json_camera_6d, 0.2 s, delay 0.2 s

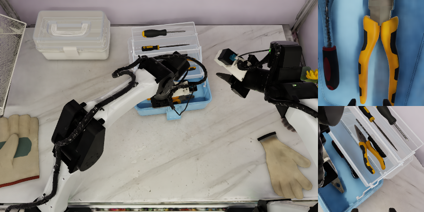R 186 -102 738, -58 -30 76, 50 -87 3, 29. L 4 -33 878, 0 16 99, 14 98 -15, 21. Camera 855, 0 -41 -91
{"right": {"position": [0.186, -0.102, 0.738], "rotation": [-0.648, -0.395, -0.652, 0.498, -0.867, 0.030], "gripper": 0.029}, "left": {"position": [0.004, -0.033, 0.878], "rotation": [0.990, -0.136, 0.025, 0.138, 0.978, -0.154], "gripper": 0.021}}

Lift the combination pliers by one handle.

{"right": {"position": [0.186, -0.107, 0.728], "rotation": [-0.642, -0.369, -0.672, 0.511, -0.860, -0.015], "gripper": 0.031}, "left": {"position": [0.000, -0.033, 0.901], "rotation": [0.992, -0.115, 0.047, 0.120, 0.983, -0.141], "gripper": 0.020}}
